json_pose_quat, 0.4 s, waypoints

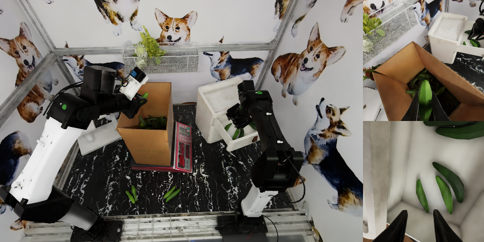R 387 -312 237, 36 3 -93, -79 -53 -32, 41. L 335 79 444, 69 -50 -53, -67 -71 -21, 17. Camera -122 -47 854, 65 -2 -76, -4 -100 -1
{"right": {"position": [0.387, -0.312, 0.237], "rotation": [0.101, -0.861, 0.476, -0.152], "gripper": 0.041}, "left": {"position": [0.335, 0.079, 0.444], "rotation": [0.090, 0.792, -0.371, 0.476], "gripper": 0.017}}

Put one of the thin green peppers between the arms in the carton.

{"right": {"gripper": 0.042}, "left": {"position": [0.333, 0.081, 0.442], "rotation": [0.089, 0.794, -0.373, 0.473], "gripper": 0.013}}
